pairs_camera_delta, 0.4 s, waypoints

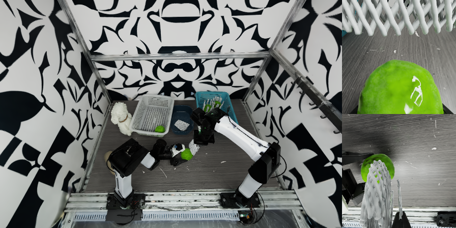R 157 167 789, -9 64 76, 99 11 3, 2. L 83 254 892, 94 9 33, 15 76 -63, 67. Camera 907, 0 -63 -78

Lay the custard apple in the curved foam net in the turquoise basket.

R: position x=+7 y=+8 z=+16 rotation rx=+1.0 ry=-3.3 rz=-5.5 grip=-2 | L: position x=+0 y=+0 z=-1 rotation rx=+0.6 ry=+0.7 rz=+0.0 grip=-8
